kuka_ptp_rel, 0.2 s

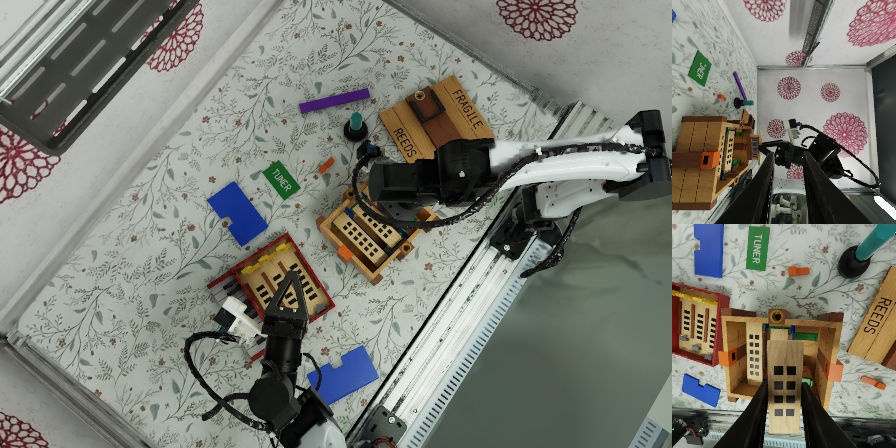R joints 38 86 73 -62 3 46, 256 -114 162, 27 11 -95, -12 -98 -15, 31. L joints -12 76 26 50 49 -90, 305 110 237, 48 -88 1, -1 1 100, 29. Camera 219 106 985, 11 -15 -98, -81 -59 0

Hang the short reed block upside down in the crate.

R: PTP_REL {A1 0.78, A2 0.83, A3 -1.53, A4 0.60, A5 1.91, A6 0.47}
R: GRIP(21.2)
L: GRIP(29.9)
